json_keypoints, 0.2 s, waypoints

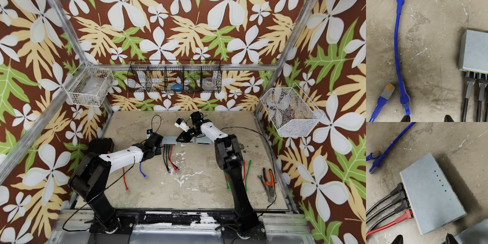R 469 12 60, 1 76 -65, 85 -35 -40, 42. L 385 162 75, 60 11 -79, 19 -98 1, 29. Camera -97 -48 886, 65 4 -76, 4 -100 -2
{"right": {"points": [468.3, -79.7, 137.9, 443.2, 22.4, 72.3, 495.7, 0.7, 47.6]}, "left": {"points": [313.0, 148.4, 170.0, 389.9, 137.5, 75.3, 380.7, 185.8, 75.0]}}

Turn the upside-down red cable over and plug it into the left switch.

{"right": {"points": [463.7, -84.0, 165.1, 443.2, 26.0, 111.8, 494.6, 4.5, 84.0]}, "left": {"points": [292.8, 178.8, 168.6, 359.5, 165.2, 66.7, 349.4, 214.5, 65.9]}}
